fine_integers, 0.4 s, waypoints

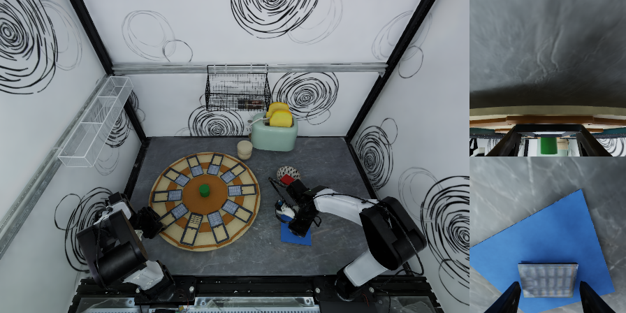R 220 -192 23, 0 0 -100, 81 -58 0, 62. L 231 368 41, 32 -37 -87, 75 66 0, 54. Camera -123 66 885, 64 0 -77, 0 -100 0
21995,-19220,2302,-27943,-14340,46,6248,23056,36846,4078,11015,24211,-2949,5352

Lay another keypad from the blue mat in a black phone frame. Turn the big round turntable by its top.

21866,-19234,1871,-27981,-14310,80,6286,23171,36833,3951,11017,24158,-2866,4244
